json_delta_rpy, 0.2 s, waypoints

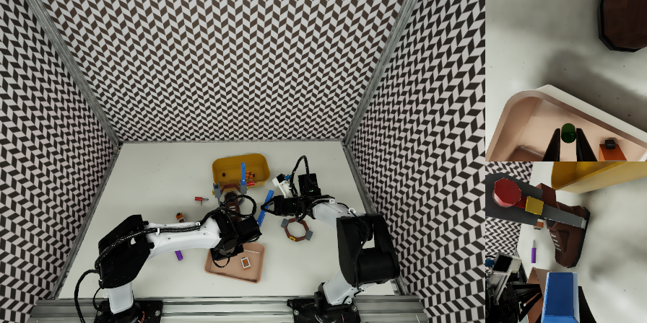R 315 -136 100, 22 83 -52, 31 -56 -77, 12. L 181 8 44, 19 7 -98, 27 -96 -2, 14. Camera -114 -56 892, 63 0 -77, -1 -100 -1

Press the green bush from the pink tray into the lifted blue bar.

{"right": {"rotation": {"roll": 0.0, "pitch": 0.1, "yaw": 0.0}, "grip": 0.00}, "left": {"position": {"x": 0.4, "y": 0.2, "z": 47.1}, "rotation": {"roll": -3.2, "pitch": -1.7, "yaw": 0.8}, "grip": 0.00}}
